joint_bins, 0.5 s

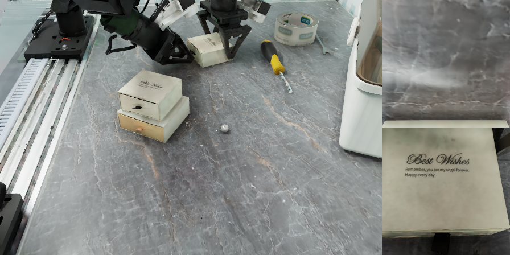R joints 72 131 84 -5 35 35, 265 168 22, 71 28 -64, 39 -92 3, 28. L joints -16 116 80 -54 0 -37, 353 207 25, -2 1 -100, 38 -93 -1, 79. Camera 247 -517 388, 4 77 -64, 100 -6 -1

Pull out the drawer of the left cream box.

127 130 129 128 127 127 79 128 128 128 128 128 128 214
